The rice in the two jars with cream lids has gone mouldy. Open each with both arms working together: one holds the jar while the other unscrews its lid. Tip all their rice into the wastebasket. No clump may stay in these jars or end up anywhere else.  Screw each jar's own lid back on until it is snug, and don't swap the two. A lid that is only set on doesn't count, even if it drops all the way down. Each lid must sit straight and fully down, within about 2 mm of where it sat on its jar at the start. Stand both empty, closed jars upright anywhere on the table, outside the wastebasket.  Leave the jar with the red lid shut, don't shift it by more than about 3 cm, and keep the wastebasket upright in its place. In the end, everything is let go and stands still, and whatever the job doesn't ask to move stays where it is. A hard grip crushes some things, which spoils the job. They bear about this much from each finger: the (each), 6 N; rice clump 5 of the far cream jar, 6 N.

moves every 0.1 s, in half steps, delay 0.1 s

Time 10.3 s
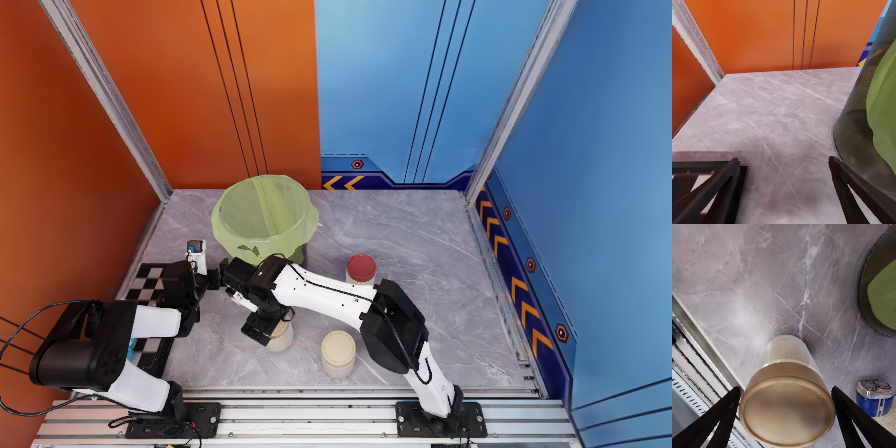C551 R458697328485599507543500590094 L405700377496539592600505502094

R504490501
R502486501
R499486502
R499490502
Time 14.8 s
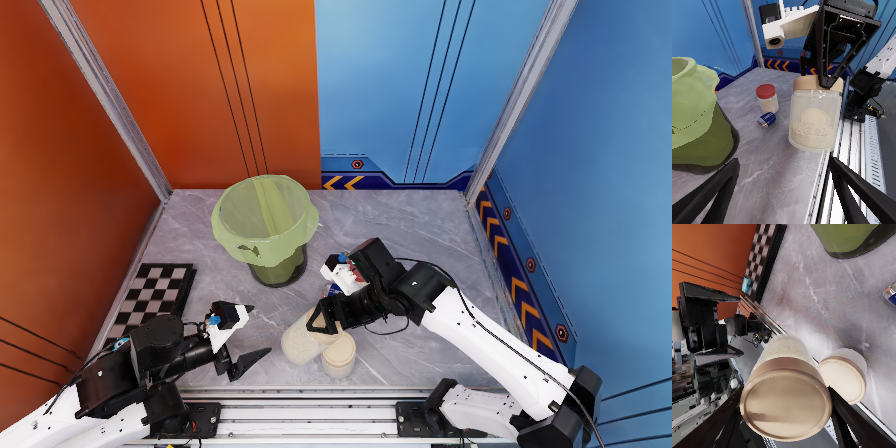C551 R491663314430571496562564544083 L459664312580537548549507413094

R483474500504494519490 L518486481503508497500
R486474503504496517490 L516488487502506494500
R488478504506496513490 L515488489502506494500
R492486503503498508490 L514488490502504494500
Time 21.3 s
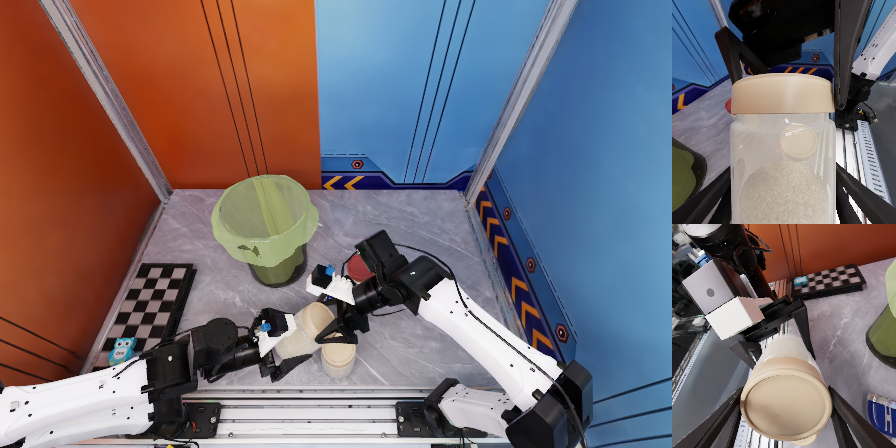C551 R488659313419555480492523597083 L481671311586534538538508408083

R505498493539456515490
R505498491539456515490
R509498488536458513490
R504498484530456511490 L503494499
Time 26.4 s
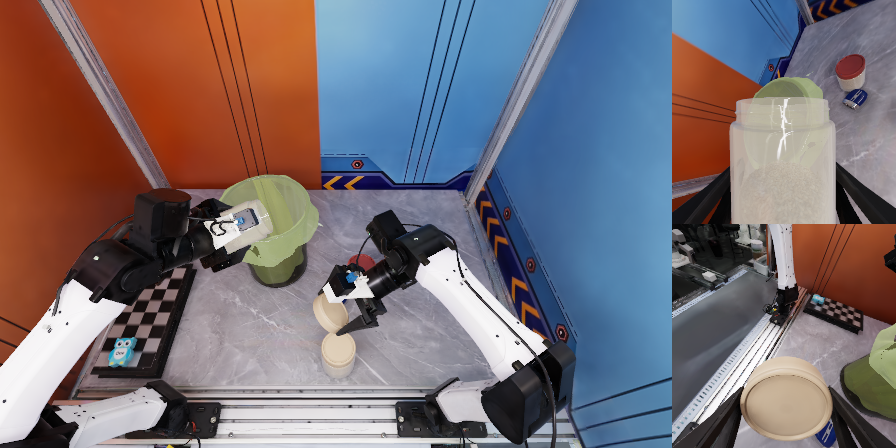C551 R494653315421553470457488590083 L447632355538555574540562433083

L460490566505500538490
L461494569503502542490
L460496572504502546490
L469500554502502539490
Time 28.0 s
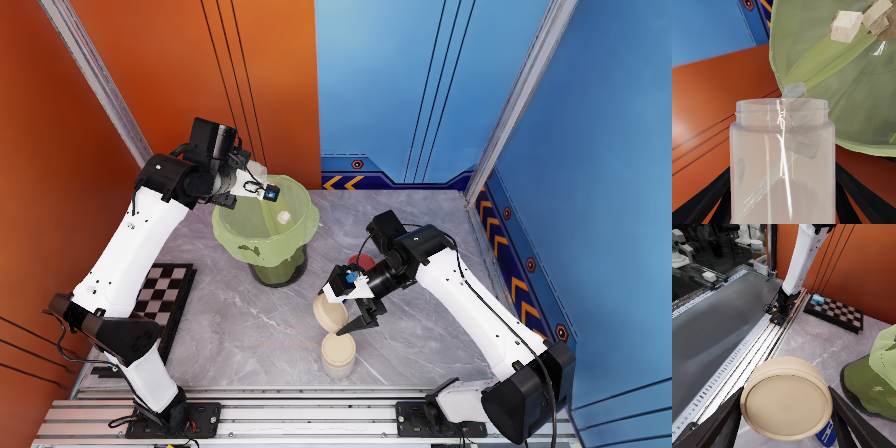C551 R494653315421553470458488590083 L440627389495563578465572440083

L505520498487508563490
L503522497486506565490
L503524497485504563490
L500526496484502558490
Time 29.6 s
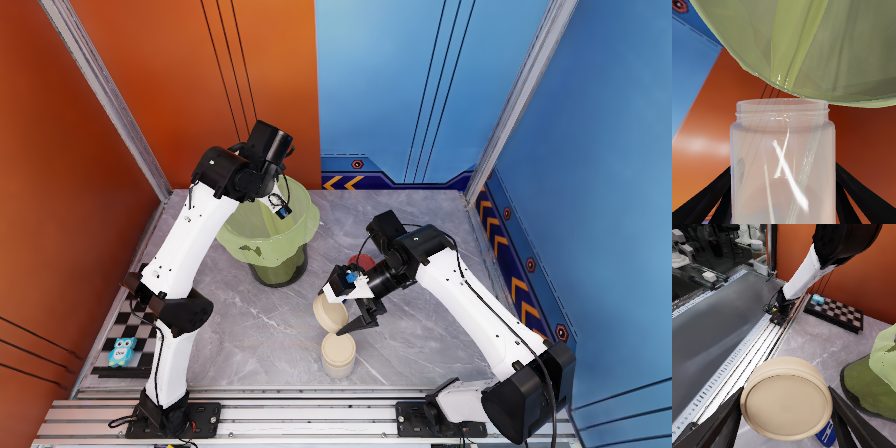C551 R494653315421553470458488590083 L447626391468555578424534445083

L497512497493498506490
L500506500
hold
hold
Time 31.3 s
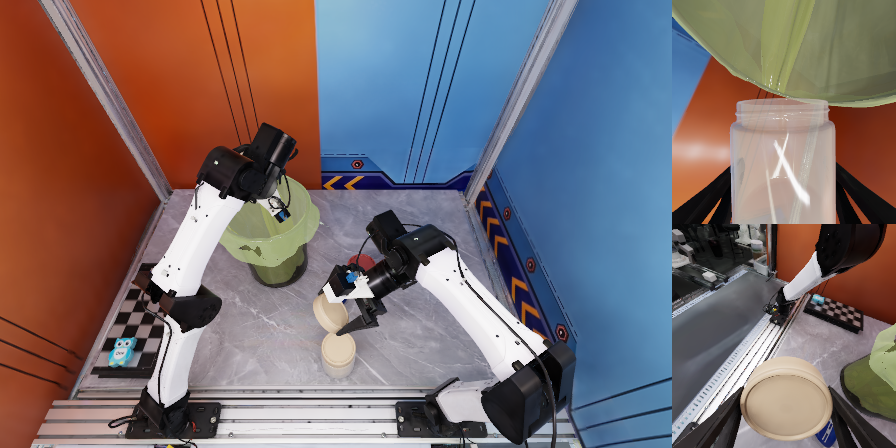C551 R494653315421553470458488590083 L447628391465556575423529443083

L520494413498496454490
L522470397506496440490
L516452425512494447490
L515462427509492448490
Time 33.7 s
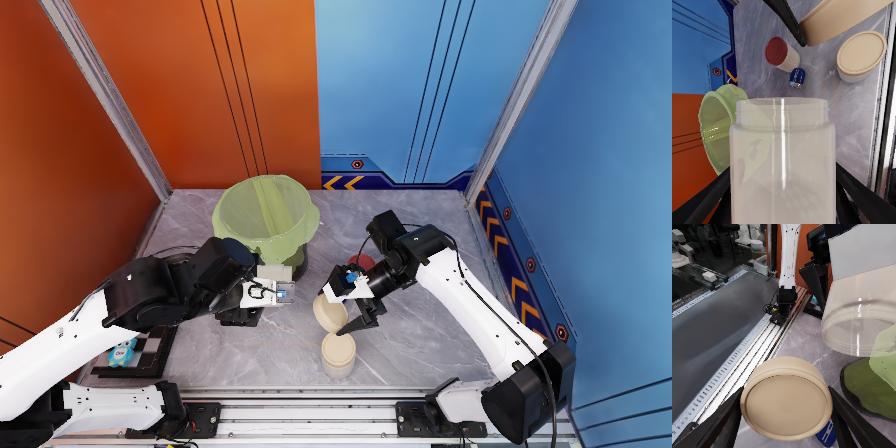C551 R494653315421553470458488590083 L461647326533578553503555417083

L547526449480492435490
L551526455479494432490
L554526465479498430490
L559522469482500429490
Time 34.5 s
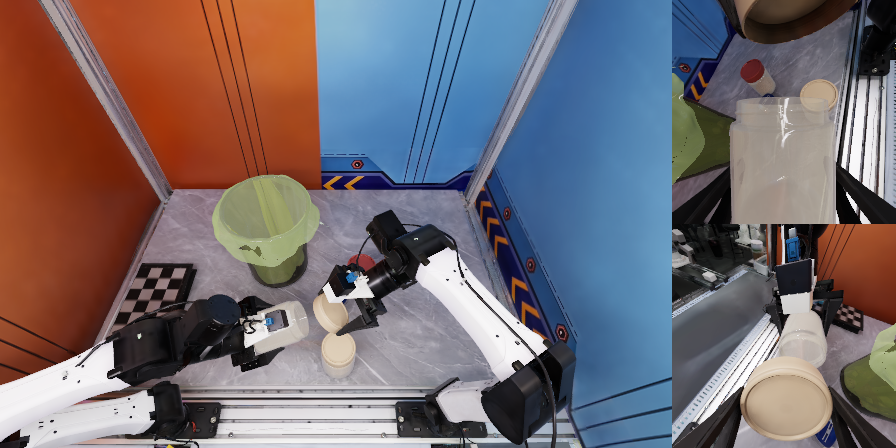C551 R494653315421553470458488590083 L467669314562565543531529410083

R502506501 L566474489496508437490
R501506503 L556462489501508447490
R499508504 L547456488501508451490
R496508505503502497490 L543456488502508456490
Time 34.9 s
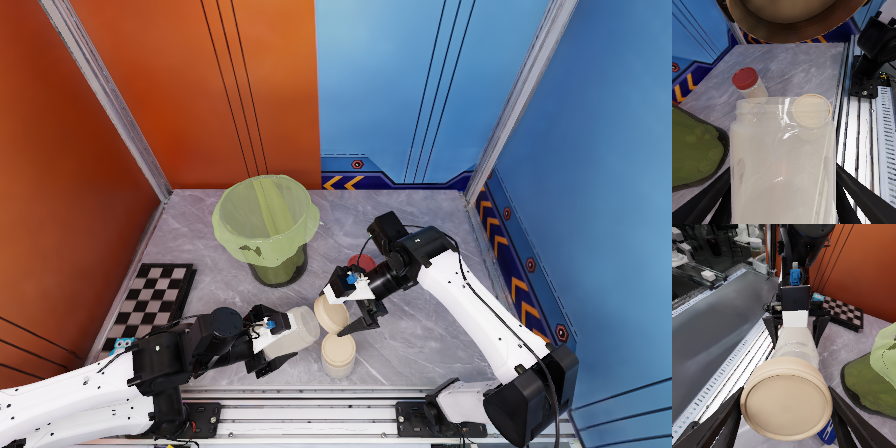C551 R495653314421554470458489590083 L473674313573555541537518409083

R497508503 L539464487502508460490
R495506502 L535470487501508462490
R494508500 L535470487503510465490
R494508500 L532470489503508465490
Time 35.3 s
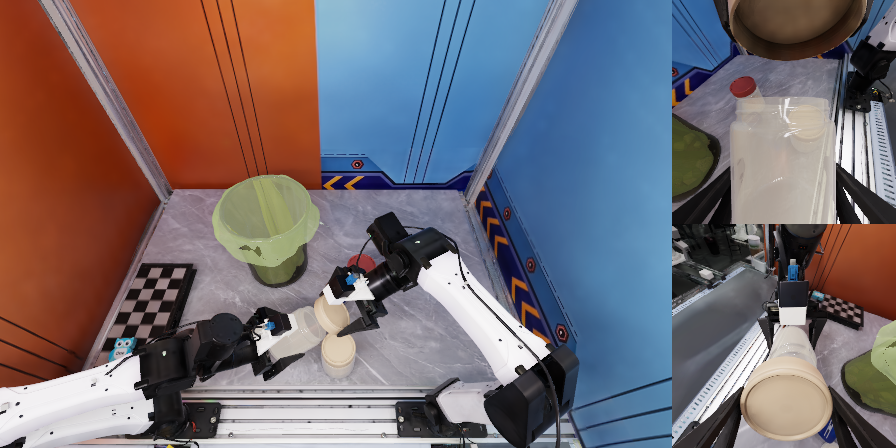C551 R495654314422555471459489591083 L476675313578548541540513409083

R493508502505500498490 L533468487502510467490
R495504502 L528468487502510471490
R495502502 L523466490503508475490
R497502503 L519466490503508480490
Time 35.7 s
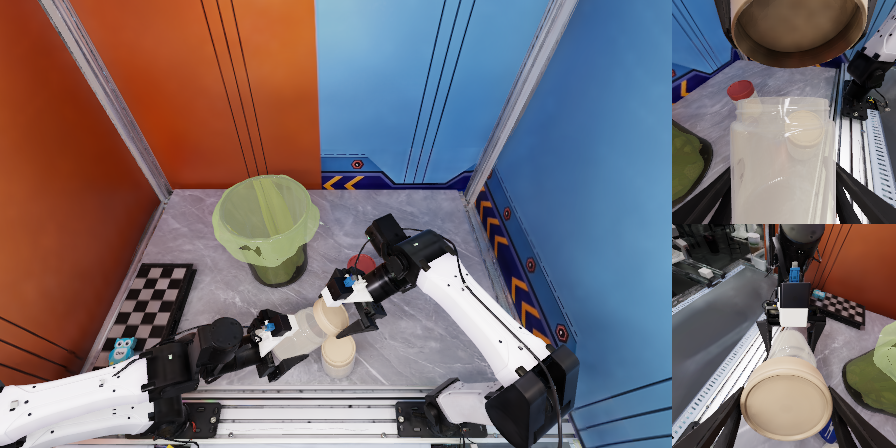C551 R495655314422556471459489591083 L479676313581543540541509409083

R497502503 L517468489504510482490
R497502501 L514470490504508482490
L514470490506508483490
L512474492506508485490
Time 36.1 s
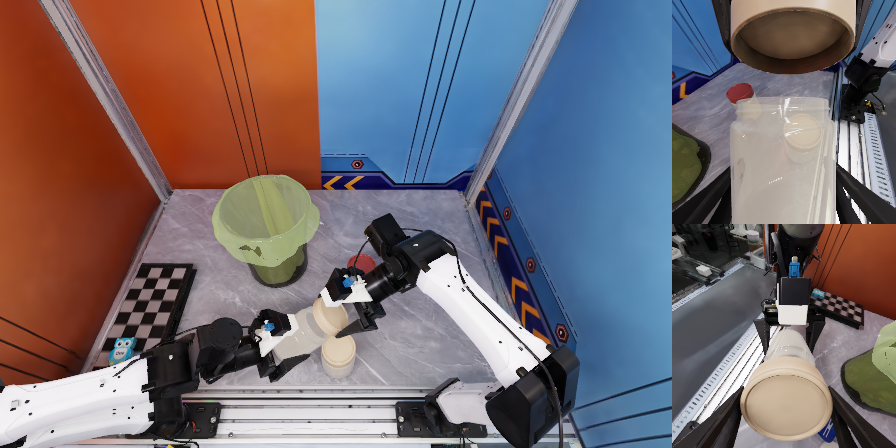C551 R494655314422556472459488590083 L479675312582541540540508409083

L509476493504506489490
L506478496504504491490
L503484499502502494490
L500492500
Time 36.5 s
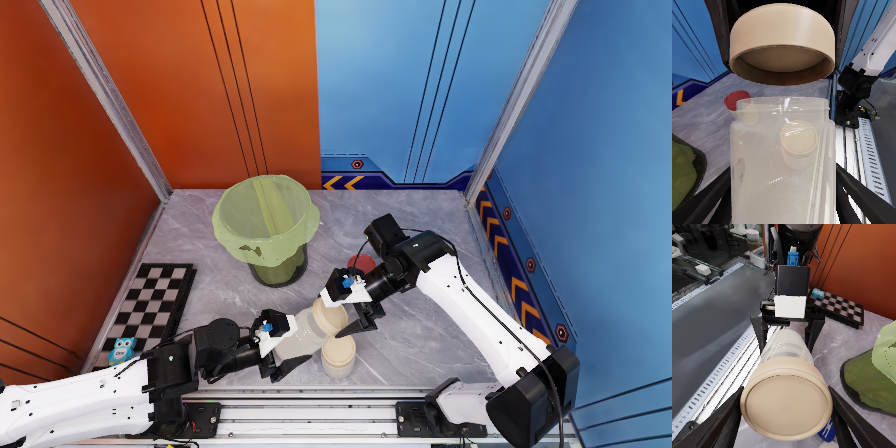C551 R494655315422557472459488590083 L481672311585536538538507408083

hold
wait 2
R492504499497498501490
R483510500
R476518495497496503490
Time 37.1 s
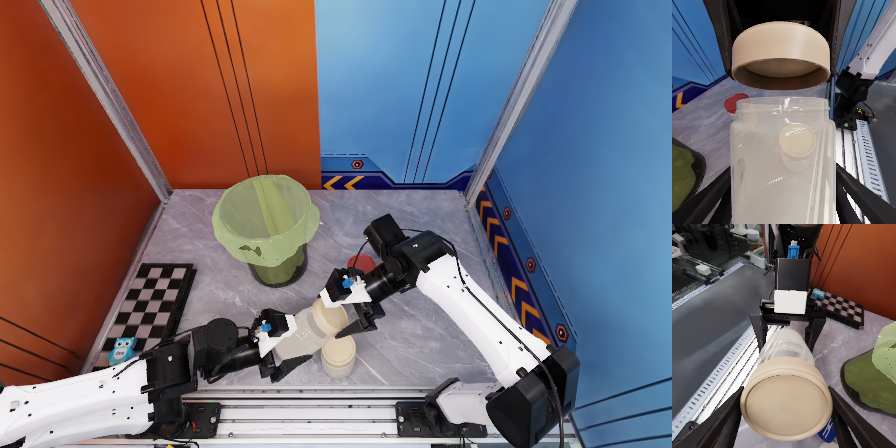C551 R494655314422557472458488590083 L481671311586535537538507408083

R474524495
R472522494505492504490
R472514496511488506490
R481514493515484506490 L502494501
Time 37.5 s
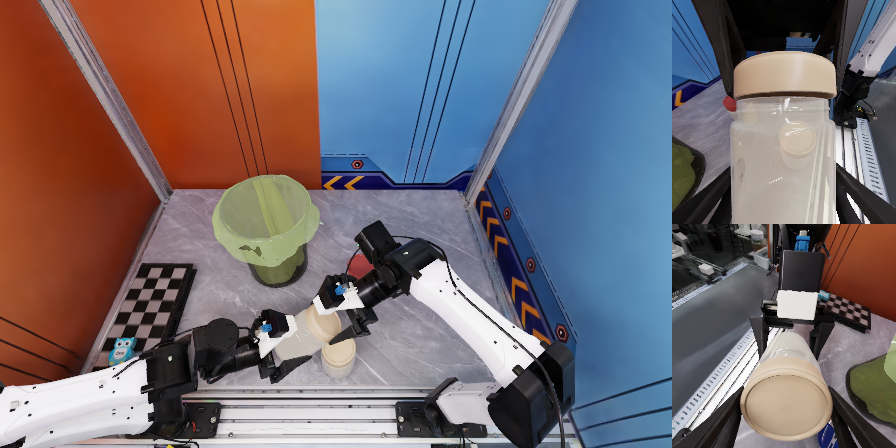C551 R490659312423556470456487589083 L481672311585537537537507407083

R490518486515480506490 L503492503
R494518493512480507490 L505486504504500495490
R496514499511482506490 L505484504505500493490
R492508505500492504490 L506484502505500493490
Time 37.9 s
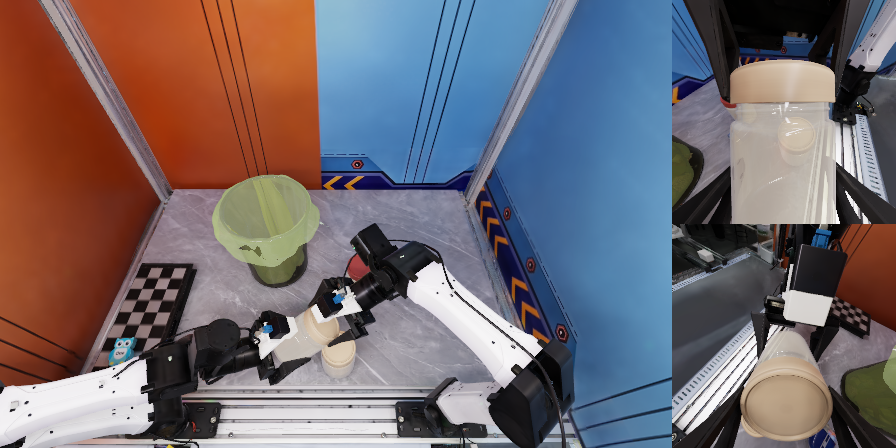C551 R489661312424557469451480584083 L480673310585538536537507407083

R489504511494502500490 L504490501
R489502511489510496490 L501494503
R489498507483514494490 L501496503
R492500503479518492490 L502496501
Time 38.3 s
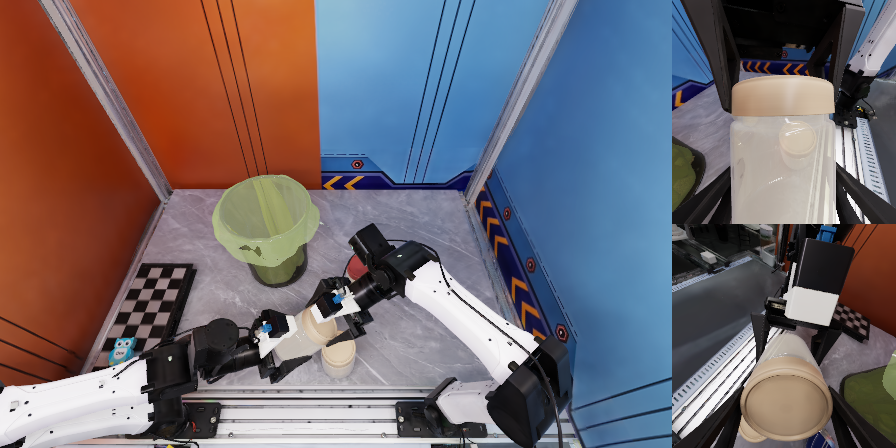C551 R489661312423556468451480585083 L481672311585536537537507408083

R494502500478522492490 L503496499
R496502500473528492490 L503496499
R495504502467532490490
R494506504462536488490
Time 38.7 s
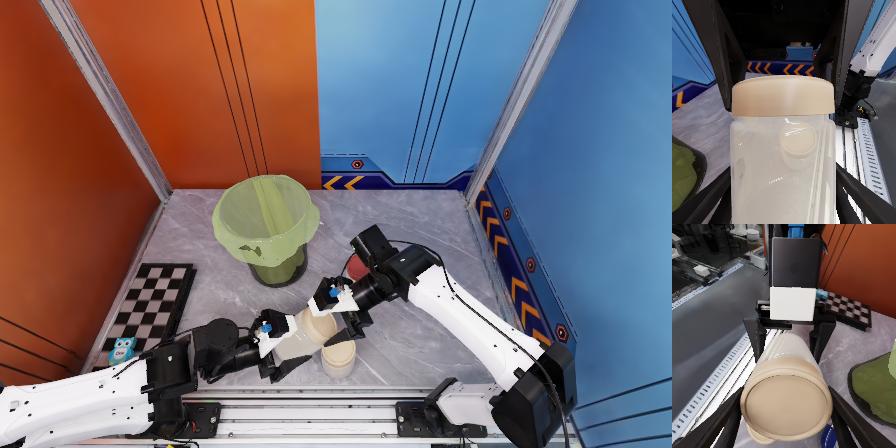C551 R489660312422556472460491591083 L481672311586536537537508408083

R493508506458540486490
R495510507456540486490
R496510505457542484490
R496510505457542484490
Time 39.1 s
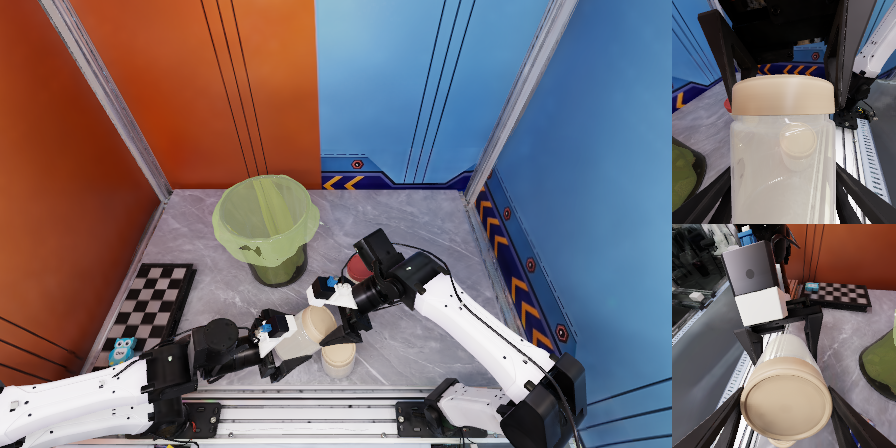C551 R488660312420555477478509597083 L481672311586535538537508408083

R496512505457542484490
R496512505457542484490
R495514507455542483490
R495514507455542483490
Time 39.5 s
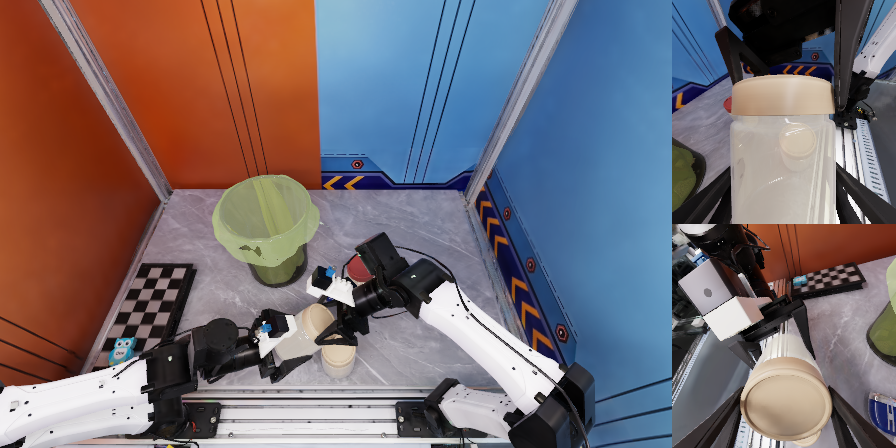C551 R489660312419556482499529596083 L481672311586535537537508407083

R498514506457542484490
R498514506457542484490
R498512506459542484490
R498514506457542484490
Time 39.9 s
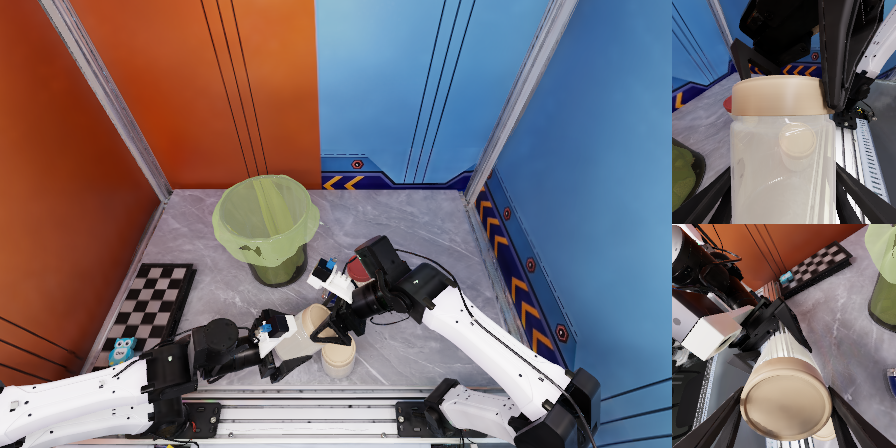C551 R489660313420558487520546587083 L481672311586535537537507407083

R498514506457542484490
R499516504457544484490
R499514504457544484490
R499514504458544482490
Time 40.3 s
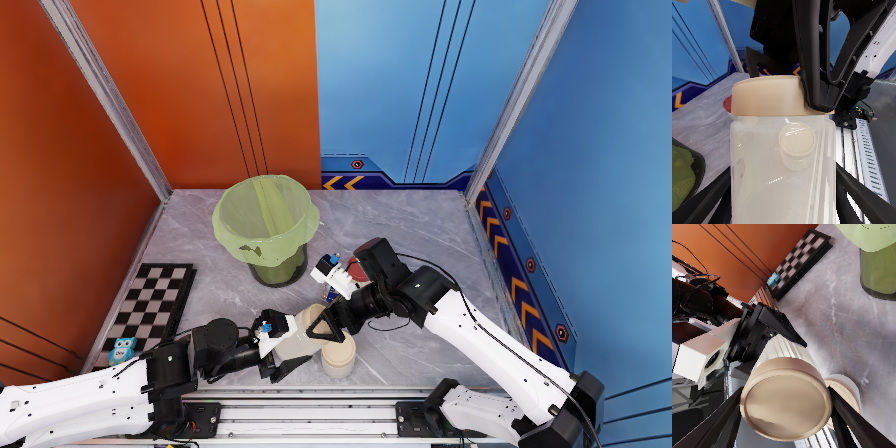C551 R489660313421561491538559571083 L481672311586535537537507407083

R500516506458544482490
R500514506458544482490
R500512506456544481490 L499498504
R500512504456544481490 L499498504
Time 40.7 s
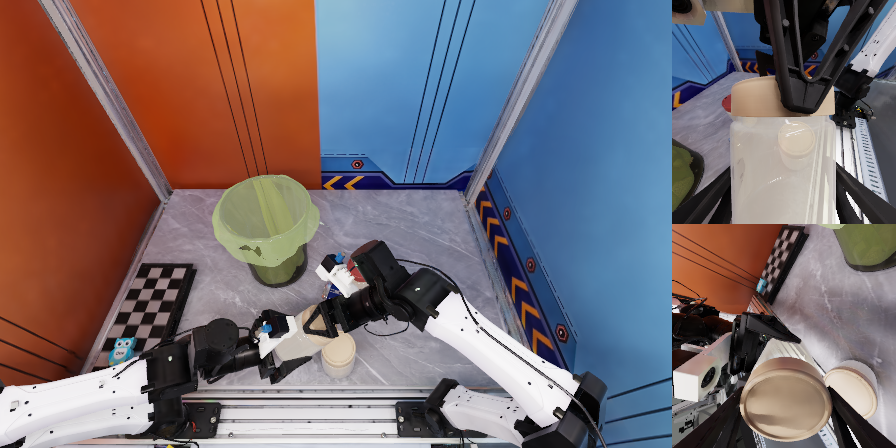C551 R489661313424564495554568550083 L481672310586536536536507407083

R500514504454546480490 L499498504
R499514508453548482490 L499498504
R500500500500500500490 L496498509507496503490
R500500500500500500490 L494496515512492502490
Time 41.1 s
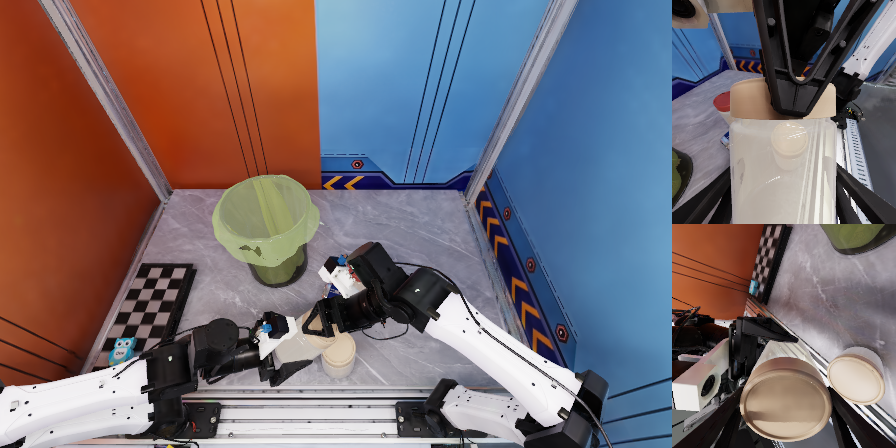C551 R489661311427568496561568540083 L482672309588536532534501406083

L493496519514492503490
L494498515509492504490
R500504500494502498490 L495498513507494503490
R501504498492502499490 L496500509506494502490
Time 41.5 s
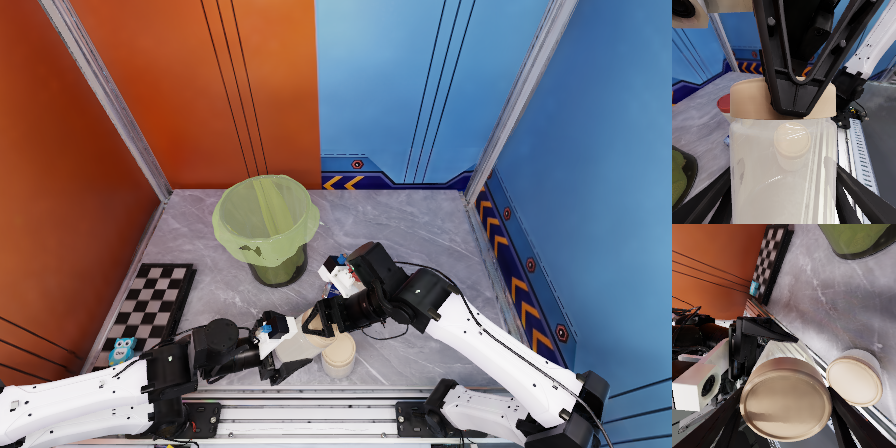C551 R489660312427568497560567543083 L482672309587536534535505406083

R501506498492504499490 L496500509504496501490
R501506498492504499490 L497500507
R501506498490504498490 L499500504502498501514
R501504498492504499490 L500502500500500500511
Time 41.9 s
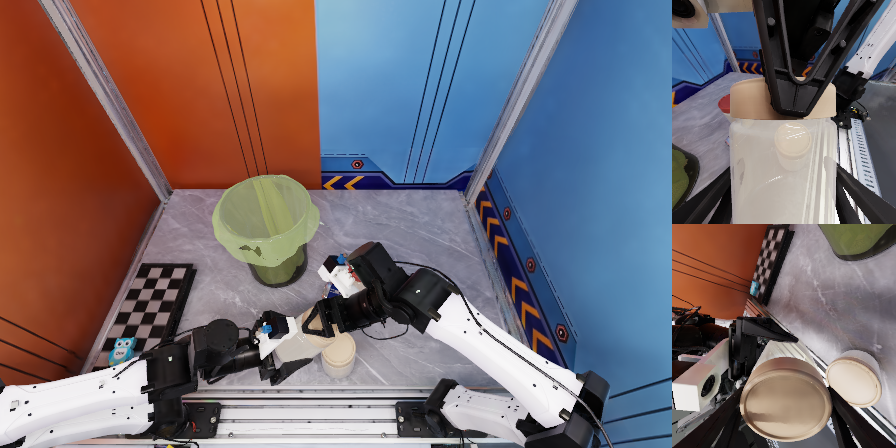C551 R489660312427568497560567543083 L482672310587535535535506407084

R500504496492502499490 L475494488498500499508
R498496493504494501490 L448500468490504505500
R498494493507490503490 L424498458485504507500
R497492492509490504490 L413520452481504516500
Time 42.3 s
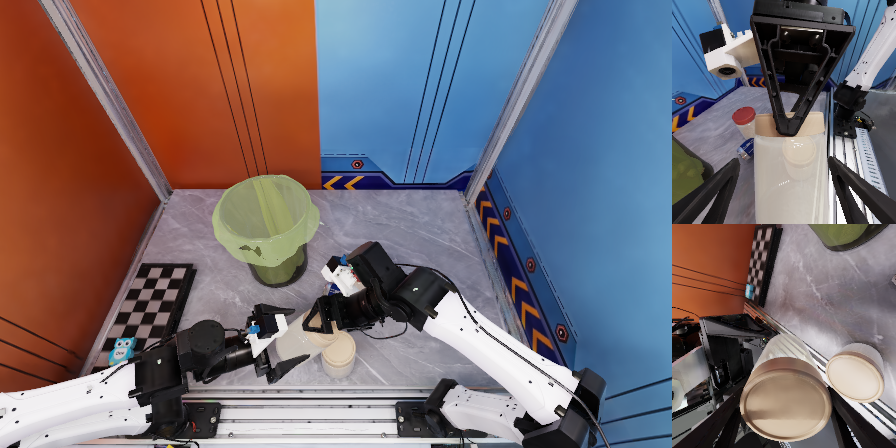C551 R490663312429570496565568533083 L478662310588523541539511409093

R490484503512492507490 L421556444474510529500
R487476512515494510490 L425582465468504535500
R488476515515496512490 L425600489464494538500
R488476515511498511490 L434602501462490537500
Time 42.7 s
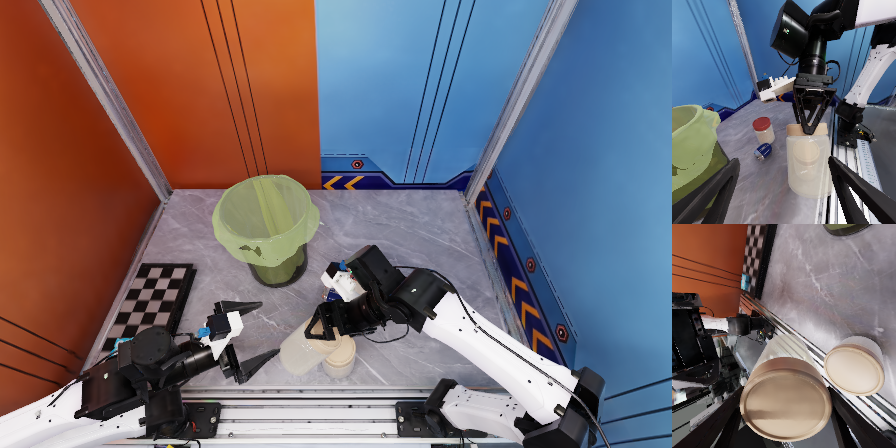C551 R490664310430571492565567536083 L465651310586513549547512413093

R473478515511500504490 L437596504462488533500
R458480516510500497490 L440592507462484528500
R458484516508500495490 L454590498463492524500
R446504529509502482490 L455588494463490520500
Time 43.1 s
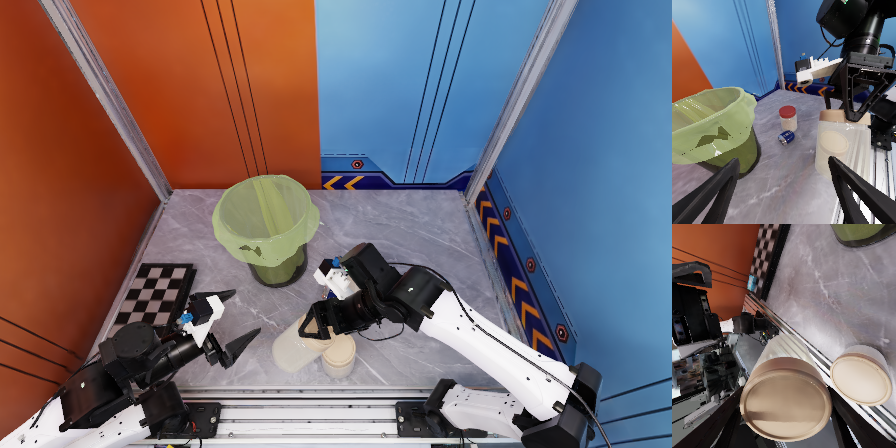C551 R486661310429570493561567542083 L452652318574517566564513424093

R441524538511506470490 L451584499461486517500
R453524534511506472490 L464582493462492516500
R460540538512508464490 L460578498461488513500
R469550544516510457490 L458580499462484511500
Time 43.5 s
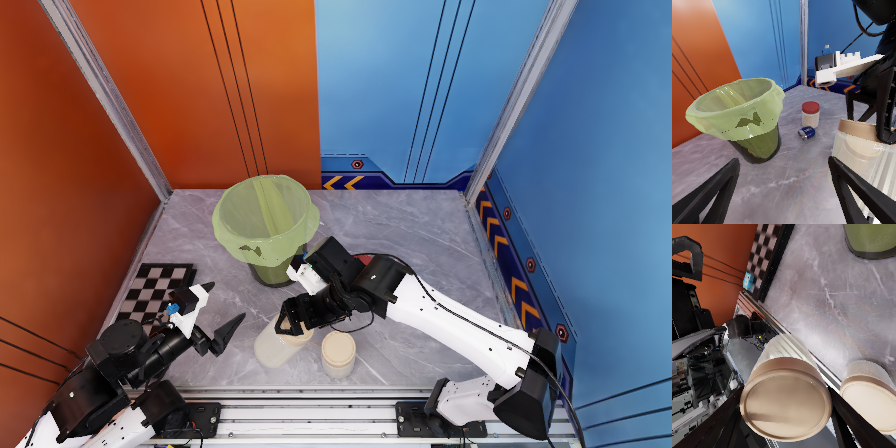C551 R476663313436576493565559547083 L442653323560518578577513438093

R477538538513508464490 L471578491462492509500
R480554537516506459490 L466576494461490507500
R485562539518506453490 L460574500462484505500
R472570545522504446490 L446574507461474502500
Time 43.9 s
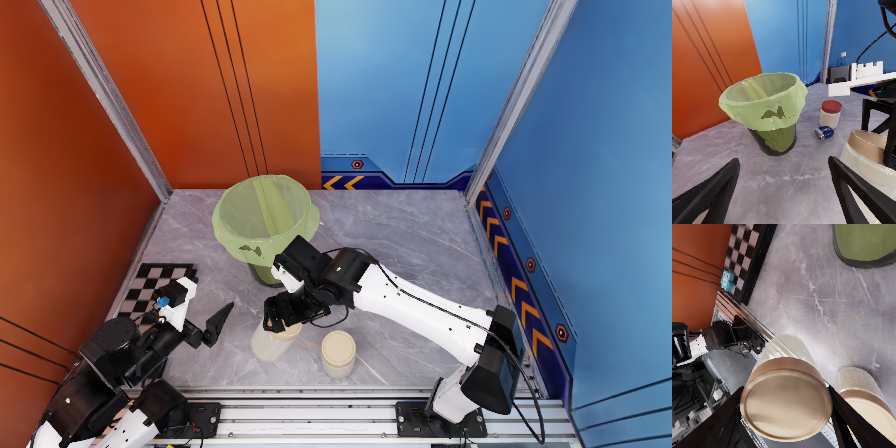C551 R469668317448585498573546550083 L432653328545519587587513453093

R470580546526502443490 L450574507462476499500
R495564537520504454490 L475576497460490498500
R503558537520504452490 L475576499461490496500
R505550538522504453490 L479574499462492494500
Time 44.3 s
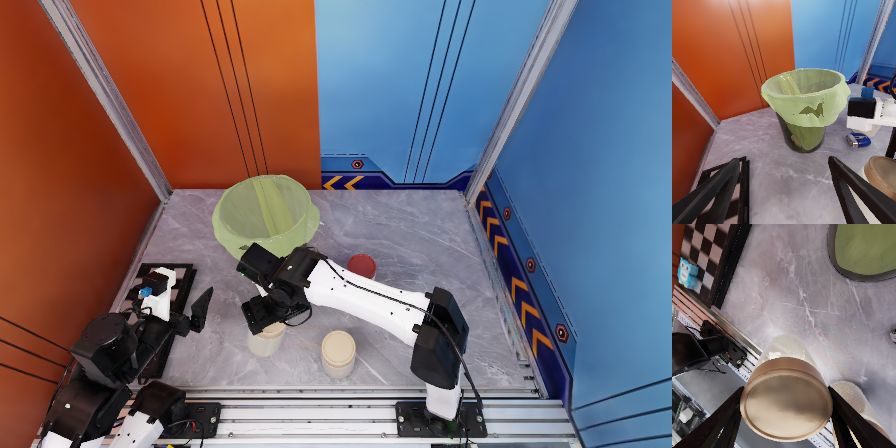C551 R460678322465594503578527556083 L420652333524519595596513474093

R499544536521504457490 L486576497462494492500
R511556528517504461490 L510576491462506492500
R527556519512504462490 L526574486463516490500
R532550518512504468490 L531574486463518490500
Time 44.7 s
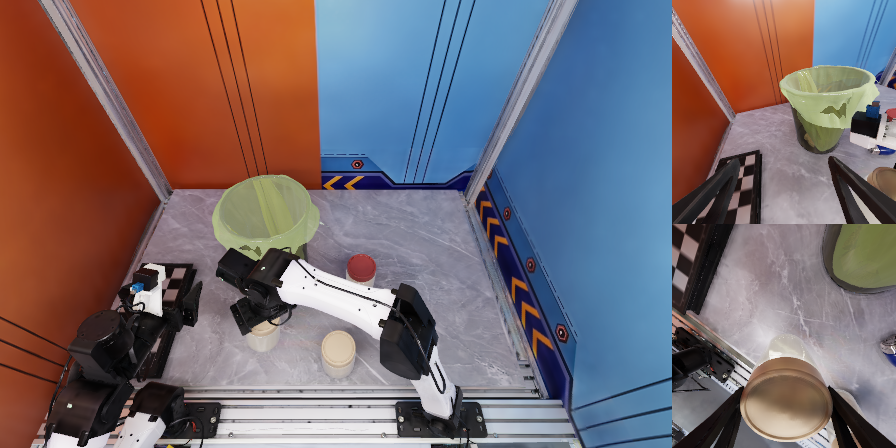C551 R455684325476597509580514558083 L414653334512520597598513485093

R525542518512504473490 L532572484464518488500
R521536517512504475490 L534572485466518489500
R522534515510504478490 L534572485466518489500
R523534513510504480490 L532570484465518491500
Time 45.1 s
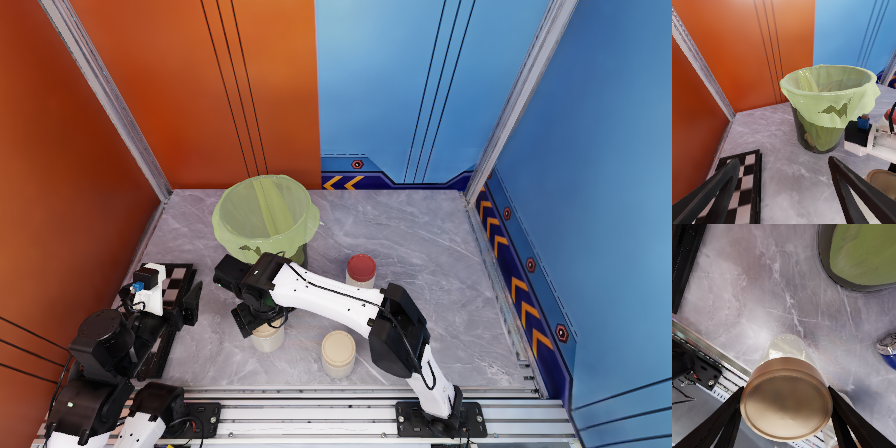C551 R455689326482598511581508558083 L414653335512520597598512485093

R527532512509506482490 L528566483469516492500
R528536511509506482490 L523558483472514496500
R531542509507506481490 L516544485479510499500
R531536508507504481490 L511536489485508501500
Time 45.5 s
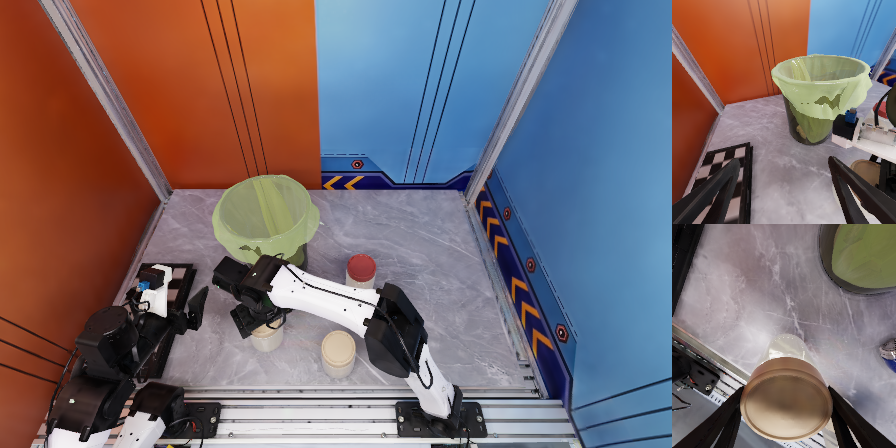C551 R454691327482598512581508559083 L417658334518528594598507479093

R531528509507504481490 L505524493489504500500
R531522509507506481490 L501516496493502502500
R531520509507506481490 L498510499
R531520508507506481490 L496504500
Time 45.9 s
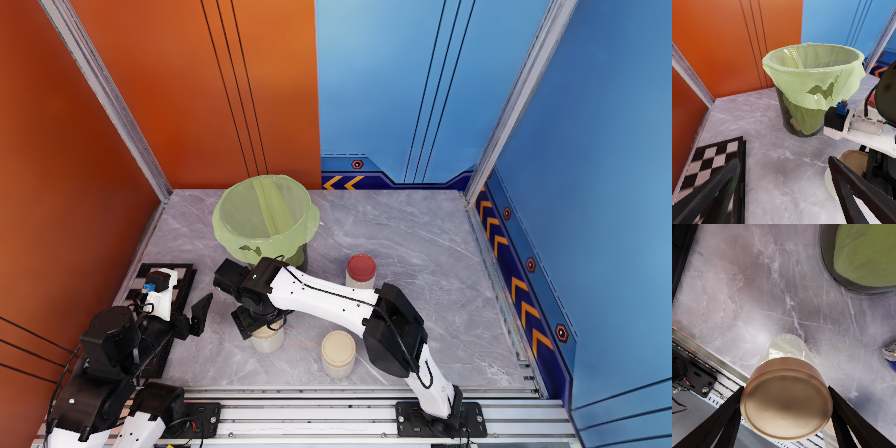C551 R454692327482598512581508559083 L418661332522534592597505475093

R531520508507506481490 L495502502
R531520508504504482490 L497500503
R528520504504504484490
R520516503502504488490
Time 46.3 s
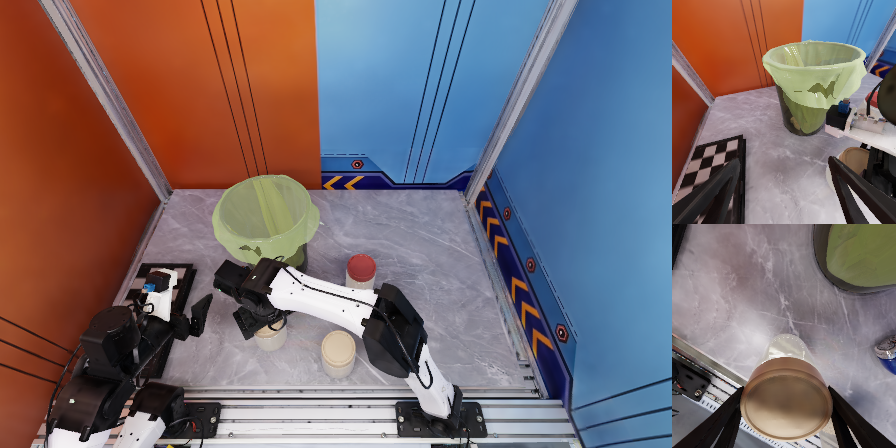C551 R456693328486598514581503558083 L418662332521534591597505476093

R512510502500502494490
R504502501
hold
hold
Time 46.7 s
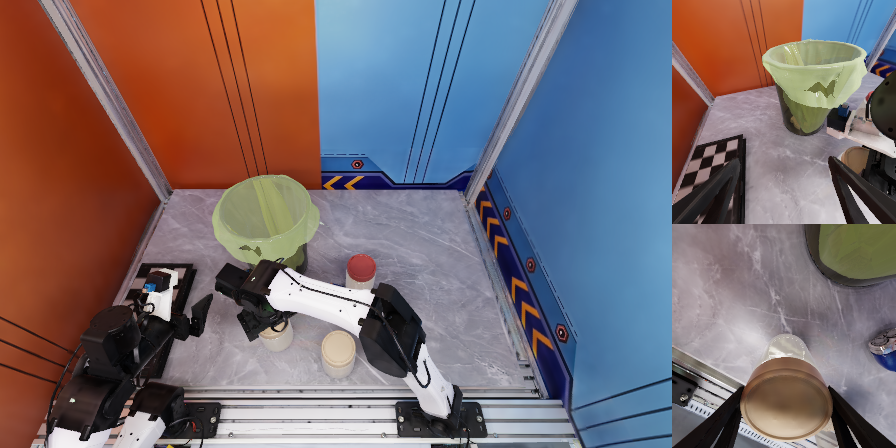C551 R458695328491598515582499558083 L418662332521535591597505475093

hold
L497496501
L497496501
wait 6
R498496499
hold
hold
R498502499
R498506499
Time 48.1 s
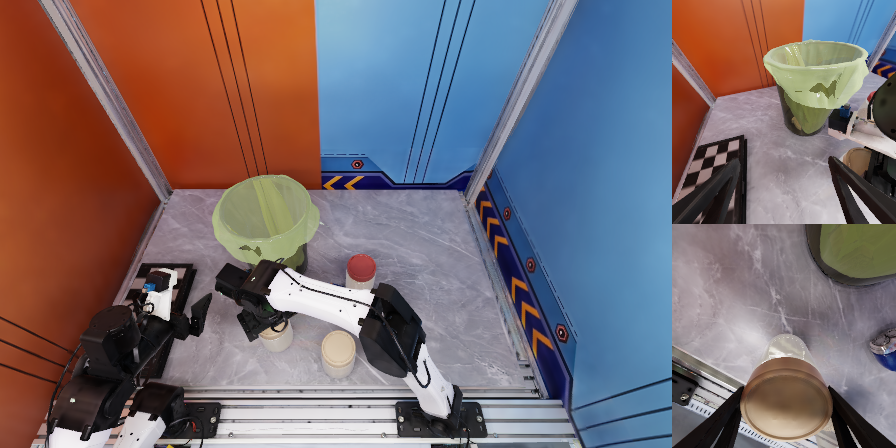C551 R458695328490598515582499558083 L418662332521534592597506476093

R498504499502500501514
R497502501502500501511
R499500502502502501509
hold
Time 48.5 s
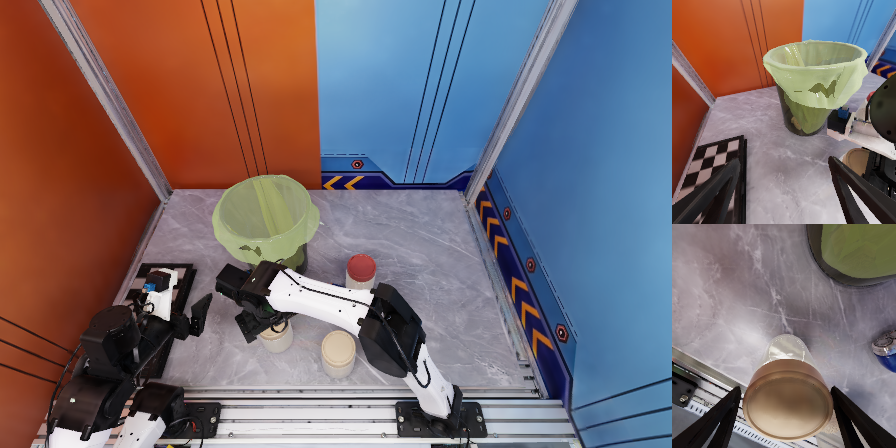C551 R458696328490598515582500558093 L418662332521534592597506476093

hold
hold
R507474494
R510448491
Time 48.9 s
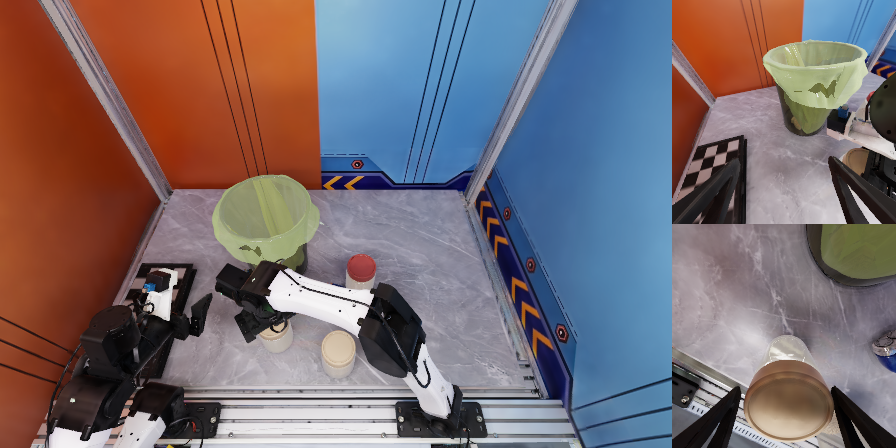C551 R457696328490598515582500557093 L418662332521534592597506476093

R524420481500506500500
R536400473497514501500
R558418464494526500500
R575442460491538496500
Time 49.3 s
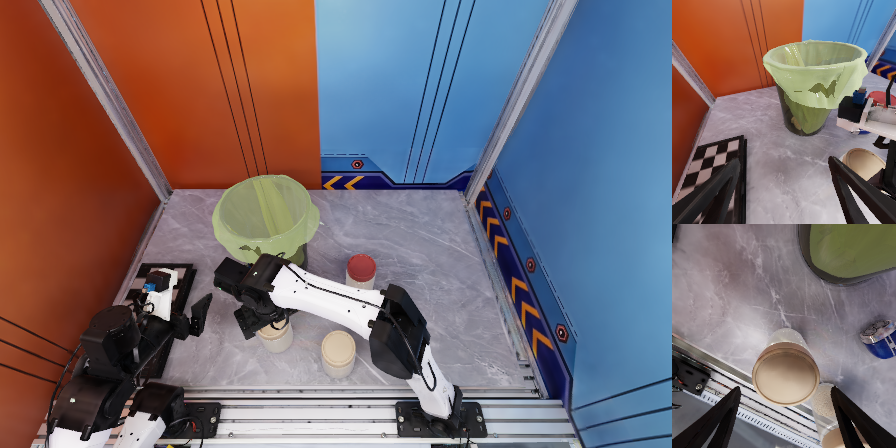C551 R460686326489598515584501554093 L418662332521534592597506476093

R584472459486546492500
R589494457482550491500
R586500460482552491500
R583498461481552493500
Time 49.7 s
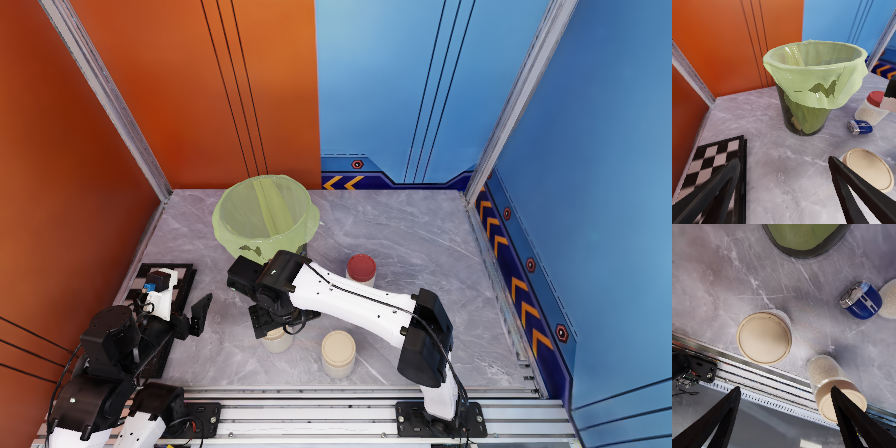C551 R471680321493599513594502535093 L418662332521534592597506476093

R581494462482554496500
R577494465482552496500
R559498475487540495500
R551498479487536495500
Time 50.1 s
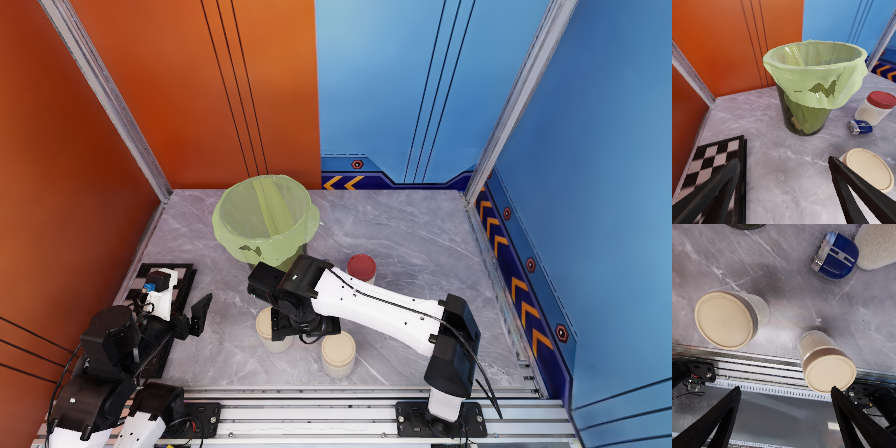C551 R483679315497600507599503511093 L418662332521534592597506476093

R547502477489532496500
R549502478488530493500
R544498480489526494500
R536498484491522495500
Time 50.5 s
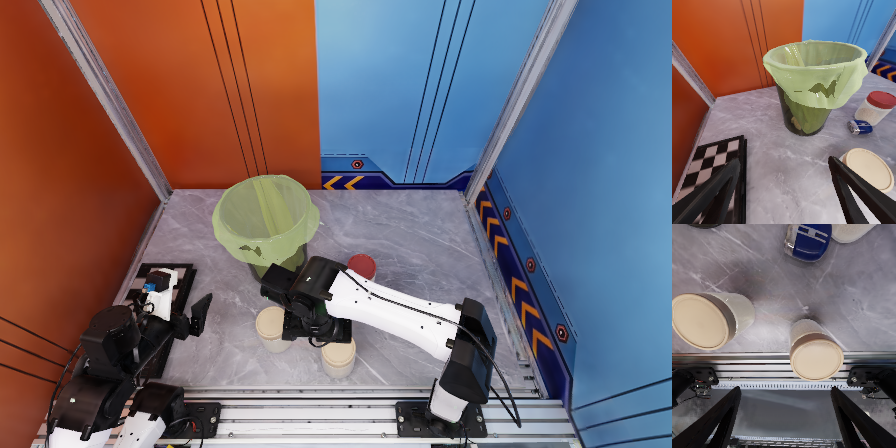C551 R489678313498600504600502496093 L418662332521534592597506476093

R534502485491518495500
R534502485491516495500
R531502486491516495500
R531500486491516495500
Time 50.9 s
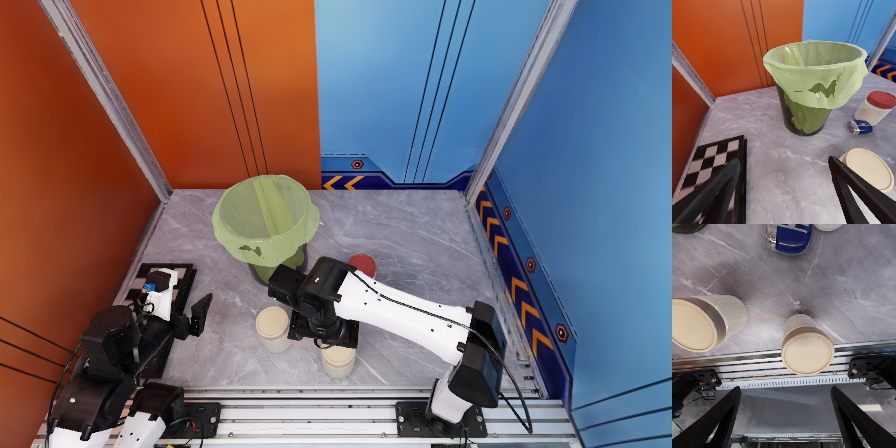C551 R492678311498600503599502488093 L418662332521534592597506476093

R528502487491514495500
R525502490492510493500
R520502493494506493500
R515502493494504493500
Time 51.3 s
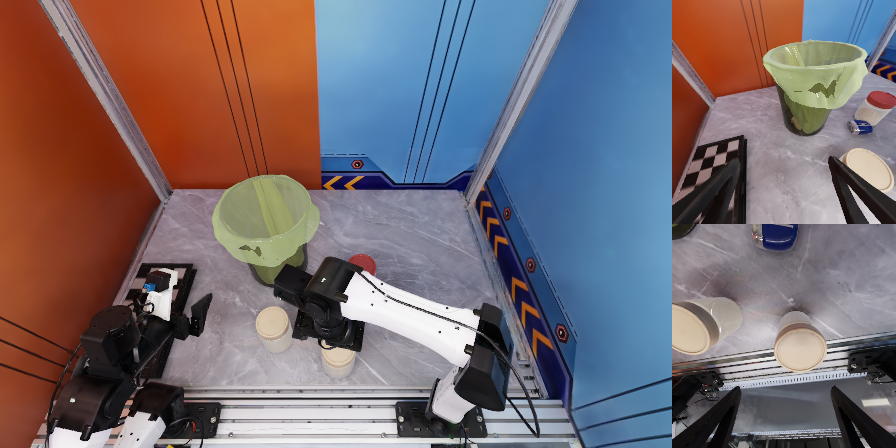C551 R494678310498600501598502482093 L418662332521534592597506476093

R514502492494502493500
R514502492496502494500
R513502494496502494500
R510502495495502496500
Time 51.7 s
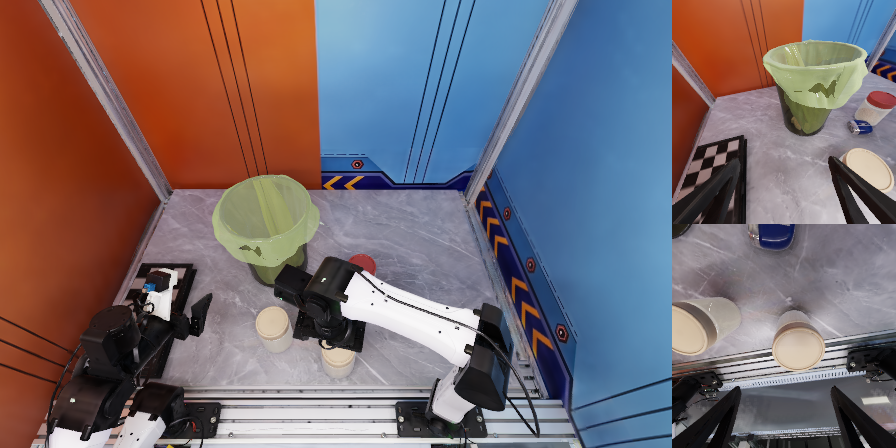C551 R495678310499600501598501481093 L418662332521534592597506476093

R508502497
R505502498
hold
hold
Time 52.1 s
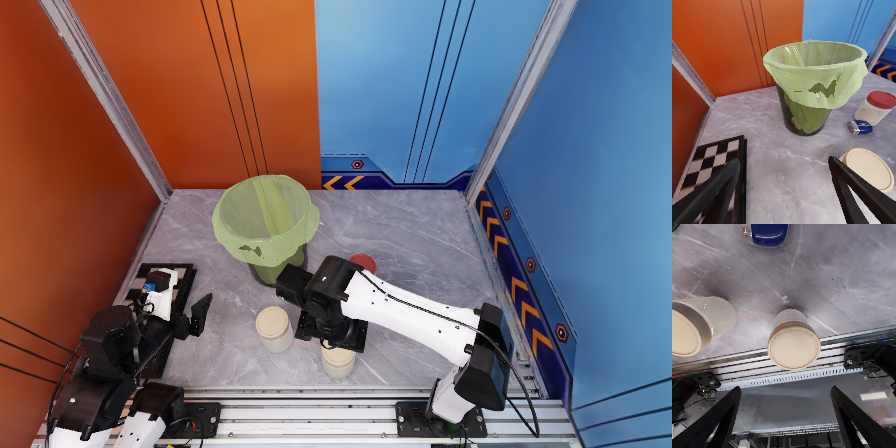C551 R496678310501600499598499480093 L418662332521534592597506476093

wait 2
R505516508500502500500
R511530517500504500500
R512538519502506501500
R505538521504504506500
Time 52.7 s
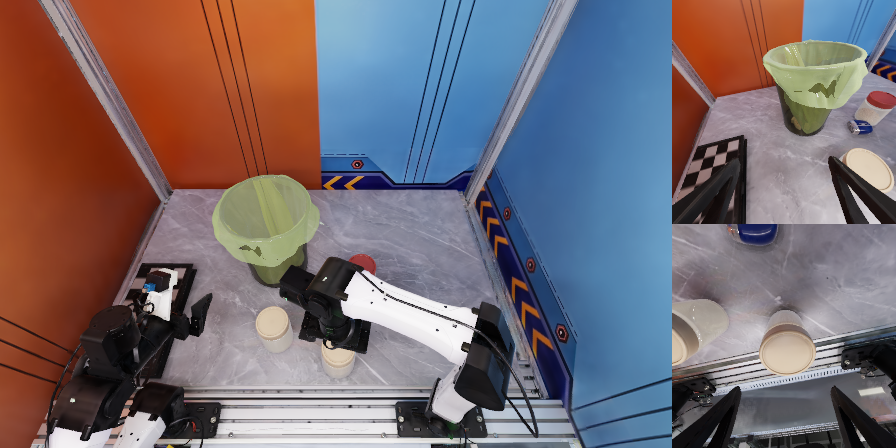C551 R499681310504600497597496478093 L418662332521534592597506476093

R496536516505500508500
R489536513505498508500
R485522511505496508500
R483518511505496508500
